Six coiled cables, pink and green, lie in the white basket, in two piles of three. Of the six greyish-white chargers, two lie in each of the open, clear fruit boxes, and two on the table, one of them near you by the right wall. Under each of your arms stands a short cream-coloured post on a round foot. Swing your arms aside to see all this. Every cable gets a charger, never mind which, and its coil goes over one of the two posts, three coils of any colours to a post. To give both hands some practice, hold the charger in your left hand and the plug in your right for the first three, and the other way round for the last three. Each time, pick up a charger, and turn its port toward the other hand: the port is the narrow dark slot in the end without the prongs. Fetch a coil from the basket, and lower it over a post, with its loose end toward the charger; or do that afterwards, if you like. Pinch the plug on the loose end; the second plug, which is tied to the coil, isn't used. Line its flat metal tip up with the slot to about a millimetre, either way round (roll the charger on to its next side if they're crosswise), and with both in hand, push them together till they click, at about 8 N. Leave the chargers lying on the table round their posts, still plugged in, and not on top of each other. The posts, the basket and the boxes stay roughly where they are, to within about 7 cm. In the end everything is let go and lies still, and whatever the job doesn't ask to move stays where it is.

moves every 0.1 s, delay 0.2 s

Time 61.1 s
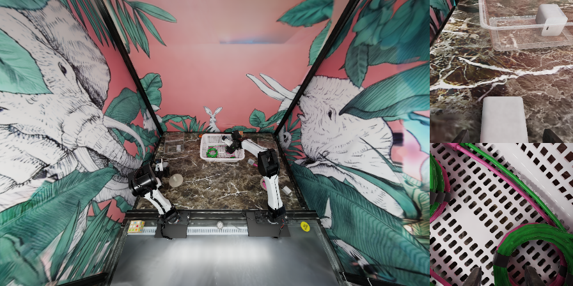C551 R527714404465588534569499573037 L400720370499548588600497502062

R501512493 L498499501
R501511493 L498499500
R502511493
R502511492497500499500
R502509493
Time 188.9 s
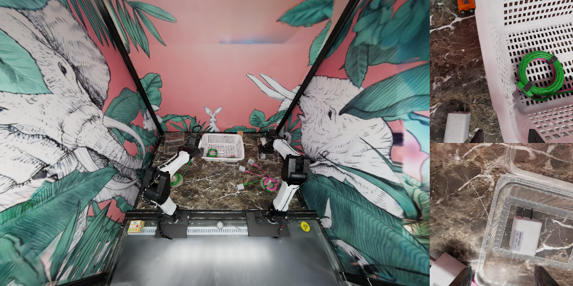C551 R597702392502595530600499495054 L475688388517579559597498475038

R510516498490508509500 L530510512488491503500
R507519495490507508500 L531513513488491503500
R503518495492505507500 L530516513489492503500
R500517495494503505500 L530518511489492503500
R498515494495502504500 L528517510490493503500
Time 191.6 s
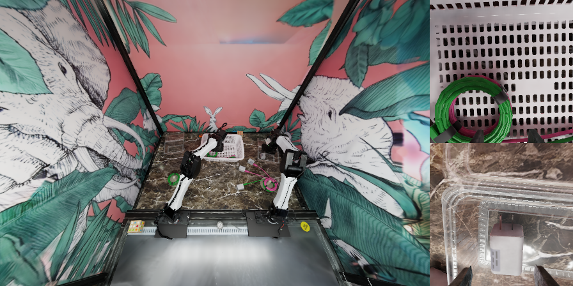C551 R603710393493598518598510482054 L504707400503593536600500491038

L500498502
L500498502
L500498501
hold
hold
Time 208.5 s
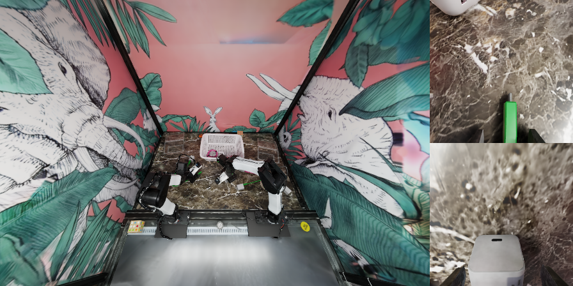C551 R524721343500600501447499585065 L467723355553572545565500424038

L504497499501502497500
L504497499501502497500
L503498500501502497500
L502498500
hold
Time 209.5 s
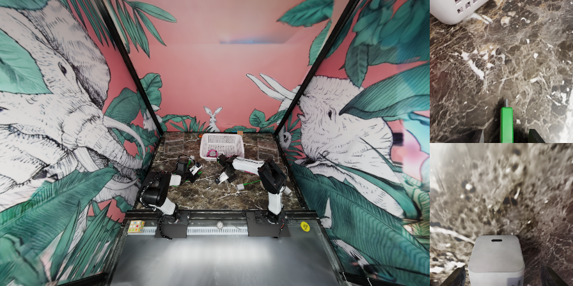C551 R524721343500600501447500585065 L469723355556569545564499423038

L504500502
L504500502
L503500502
L503499503
L503498503
L502499503
L502499503
L502499503
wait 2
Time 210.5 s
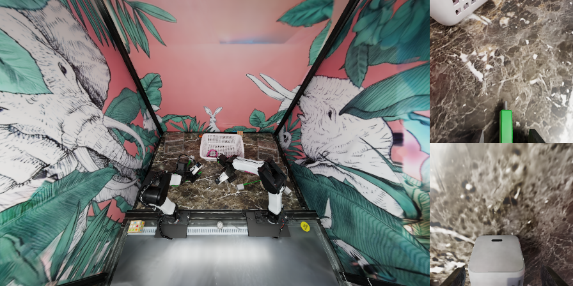C551 R524721343500600501448500585065 L469723355557569545563499422038

L498501500
L498501500
hold
hold
hold
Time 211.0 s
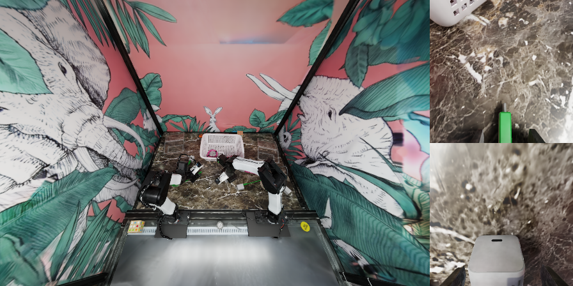C551 R524721343500600501448500585065 L469723355556570544563499422038

hold
R500499500500500500460 L500500501500500501462
R500500500500500500460 L500500501500500501462
R500500500500500500471 L500500501500500500485
R500500500500500500485 L500500500500501500493
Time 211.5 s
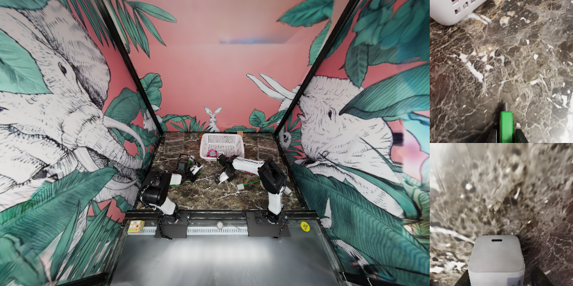C551 R524721343500600501448500585034 L469723355555570544563499423008

R500500500500500500485 L501500499500501500493
R500500500500500500485 L501500499500501500493
R500494500 L500496498499502499493
R500488500 L500492498499503499493
R496480500503502501490 L499488493496508497493
R492472500506503502490 L498483489494512495493
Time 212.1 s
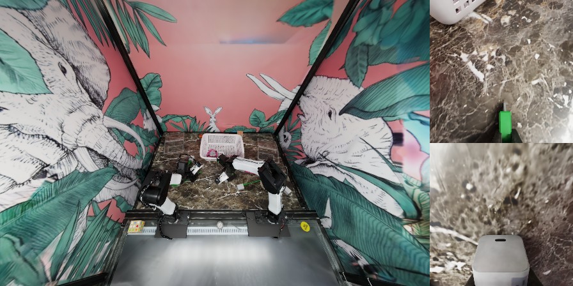C551 R524721343500600500447500585034 L469723355555571543563498422008

R483474500513507504490 L495481484491517492493
R475479499518510505490 L497483477488522491493
R469488497521512506490 L498486470485525490493
R469496498523515506490 L500491463482527489493
R470498502524517507490 L500493459480527488493
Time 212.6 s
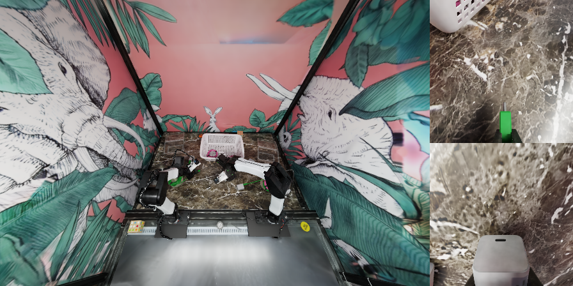C551 R519713340498599516453485587034 L465716355566571525547487413008

R468495506526518509490 L500491457480526487493
R466491508528518511490 L500487457480526486493
R466489509529518511490 L499484458481525486493
R466489508529518512490 L499482459481524486493
R467491508529519511490 L498481459481523486493
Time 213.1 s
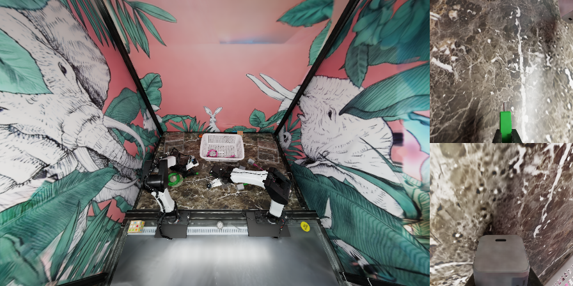C551 R510713338497591540465461585034 L463715349574567493520468407008

R468495507528519510490 L499481464483518488493
R469499507528519509490 L499482468485514490493
R467495507529519511490 L500484474488508493493
R464489508530518513490 L500487479490505495493
R464487507530517513490 L499490483491502497493
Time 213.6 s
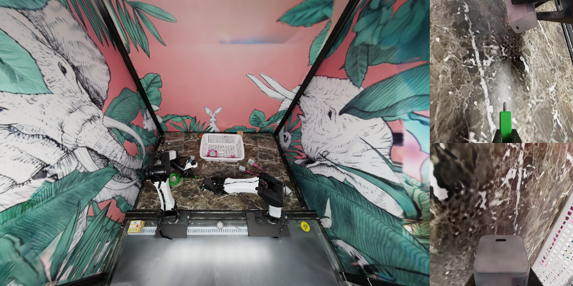C551 R500713336501575566481436574034 L462712342576557469496456410008

R467488506528516512490 L499493486492501498493
R476490506522513510490 L499494488492500498493
R482492505517510507490 L499494488493500499493
R486493505513508505490 L499495490493500499493
R485495504511506503490 L500496492495500499493
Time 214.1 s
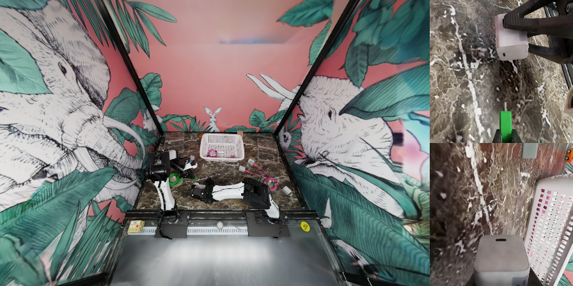C551 R490711337505557582497418557034 L462710340576555466494454412008

R485498501510504502490 L500497494496500499493
R487500499509503501490 L500499496
R487500499507503501490 L500500498
R486500500506502501490
R486500501506502502490
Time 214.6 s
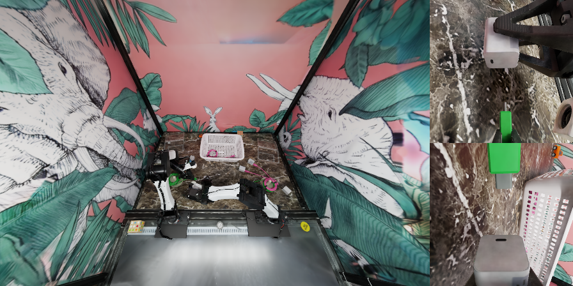C551 R486710338508553585501415553034 L462709338577552463493450414008

R490501500506501501490
R493502500506501501490
R494502499505501501490
R494502499505501501490
R494502499505501501490
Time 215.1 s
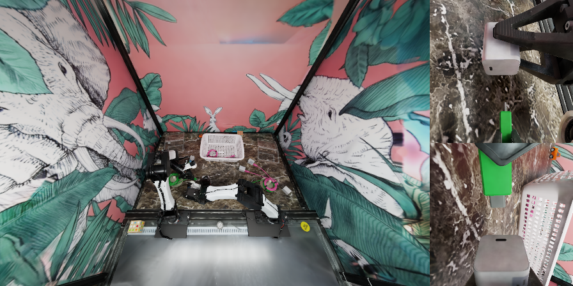C551 R484709338508552585502415552034 L462709338577552463493449414008

R493502499505501501490
R494502499505501501490
R496500500504501501490
R498498501
R499497502
R499498501
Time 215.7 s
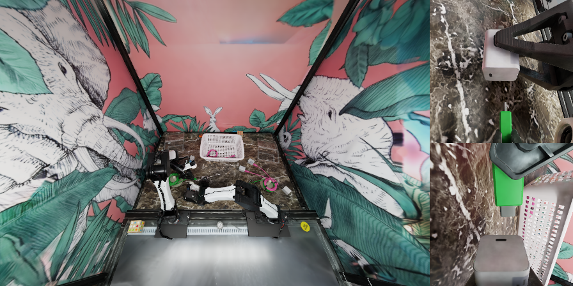C551 R483710338509548587503412548034 L462709338577552463493449414008

hold
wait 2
R498499498499499499490 L501500500
R495497495498498499490 L502500500
R496497495498498499490 L502500500
R495499494498497498490 L503500501
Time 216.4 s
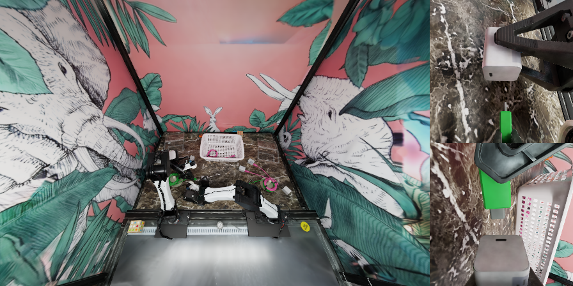C551 R481708338508547588504412547034 L462709337577552463493449414008

R496501493498497497490 L504500501
R494500493497497497490 L504499501
R494500493497497497490 L504499502
R495502495497498496490 L505499502
R496504496497498496490 L506498501
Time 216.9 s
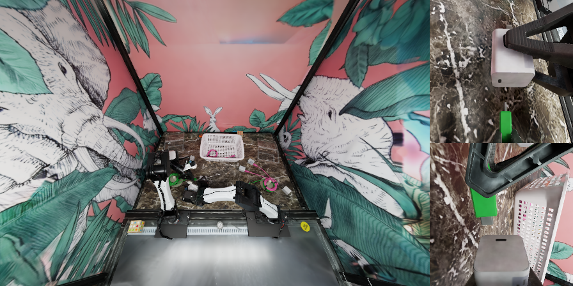C551 R479707337506547588504412547034 L462710337577552463493449414008

R498506497497498496490 L506498501
R500506496497498496490 L505498501
R501505496497498497490 L504497502
R500505496497498497490 L504497502
R500505496497498497490 L504497502
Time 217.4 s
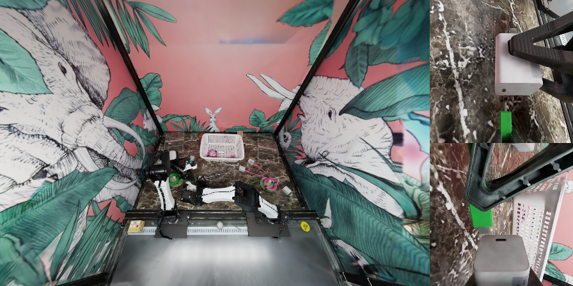C551 R478707337507547588503412547034 L462710337576552463493449414008

R500505496497498497490 L503497502
R500505497498499498490 L502497502
R500504497 L501497502
R500503498 L500497502
L500497501
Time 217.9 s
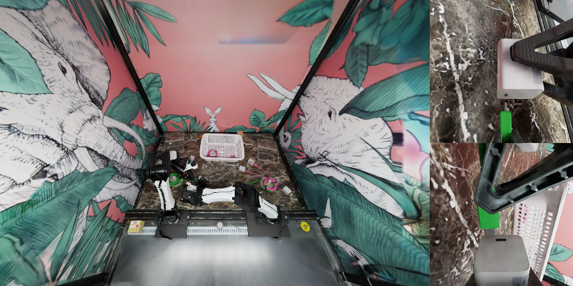C551 R478708336507549587500413549034 L463710337577552463494448415008

L500498501
hold
hold
hold
hold
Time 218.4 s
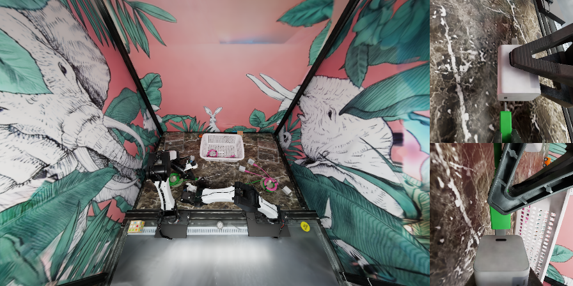C551 R478708336507549587500413549034 L464709337577552463493449414008

L503500500
L506500500
L507499499
L505500500
L502500500
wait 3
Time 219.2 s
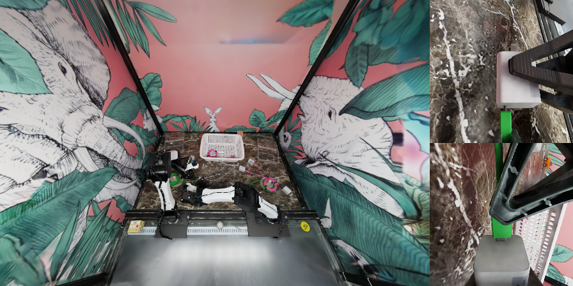C551 R478708336507549587501413549034 L465709337577553463493449414008

R494498499499499503490 L506498500
R488497497499498506490 L511495501500500498493
R481496495499497510490 L514492502500499496493
R474494493499497514490 L515490503499498494493
R473494493499497515490 L514490503499498494493
R473494494499497514490 L514490503500498494493
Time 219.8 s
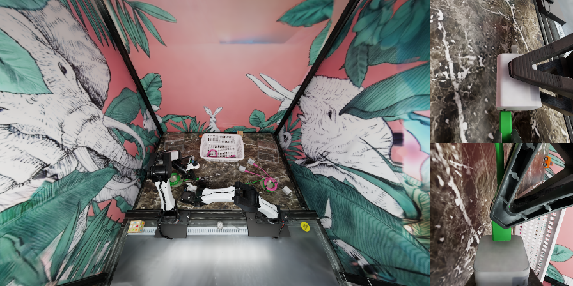C551 R478708335507549587500413549034 L466709337576553463493449414008

R474494494499497514490 L513490503500498494493
R474494494499497514490 L512490503500498494493
R474494494499497514490 L512490503500498494493
R479495495499497511490 L510492503500498495493
R483496497499498509490 L508494502500499496493
R486497498499498507490 L505495502500499497493
R489497498499499506490 L504496502500500498493
R491498499500499505490 L502497502500500499493
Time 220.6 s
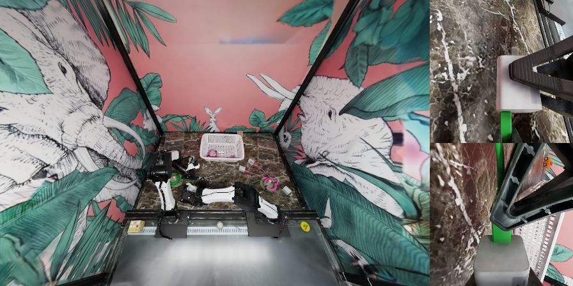C551 R478708335507549587500413549034 L466709337576553462493449414008

R494498500500499503490 L501498501
R496499501500499502490 L499499501501500500493
R498499501500500501490 L498500501501501501493
R498499501
R498499501
R498499501 L498500501
R498500501 L498500501
R498500501 L498500501
R498499501 L498499501
R498500501
R498500501 L498500501
R498500501
hold
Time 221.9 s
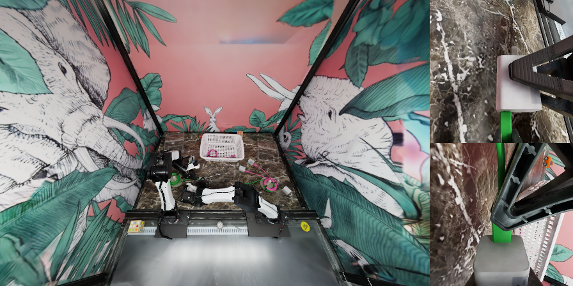C551 R478708335507549587500413549034 L466709337575554462493449414008

hold
hold
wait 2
R499500500500499500529
R499500500500500500529
R500500500500500500521
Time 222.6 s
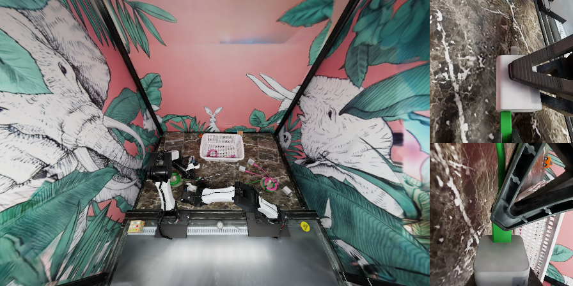C551 R478708336506549587501413549051 L466709337575554462493450414008

R503500499
R507499494
R510496490
R519489481
R528482473
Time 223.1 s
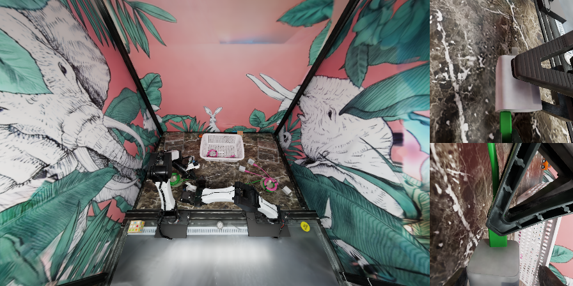C551 R477708335506549587502413549061 L466709337575554462493450414008

R527480477
R531472481500504502500 L500501498502500500493
R537471485500507505500 L500502496504500500493
R535478490499507503500 L500502495504500500493
R538483492498512505500 L499504490509501500493
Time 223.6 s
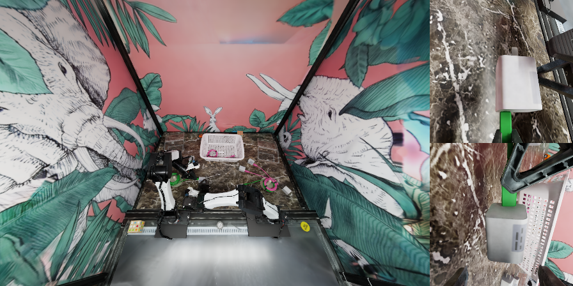C551 R484704327506550586502413550061 L466709338575555463493451413008

R538488494497516508500 L497507487515502500493
R543492495496521510500 L496510483520503500493
R546491496495524511500 L495511484524503501493
R548491498495526512500 L494514486526503501493
R549491498495527512500 L494515487527503502493
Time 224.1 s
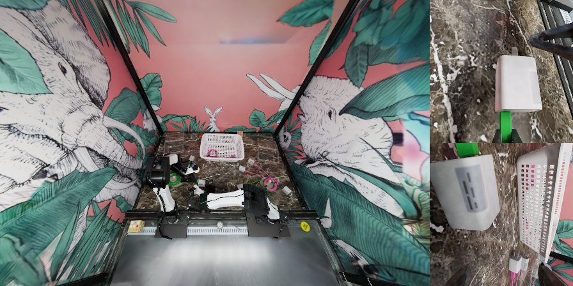C551 R494702324516553583519416550061 L466710331575560471490467406008

R549491499495527512500 L494517491524503501493
R546491498495524511500 L495517496520503501493
R540492497496520508500 L495515500515502501493
R535492497497517506500 L496515502511501501493
R530493497497515505500 L497513502507500501493
